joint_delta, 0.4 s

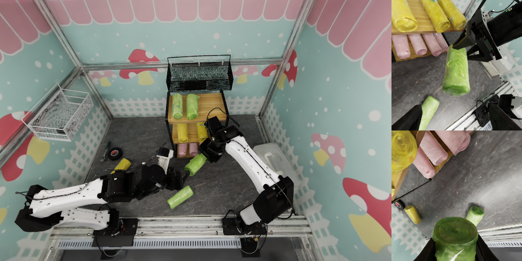R joints 27 84 83 -69 -16 69, 261 -119 216, 16 39 -90, -60 -69 -41, 40. L joints -78 68 68 -37 -26 -49, 149 -14 283, 59 -59 -55, -41 -81 43, 81. Camera -143 -94 893, 64 1 -77, 0 -100 -2

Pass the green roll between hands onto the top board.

R521489529522492572460 L496466483488517495501
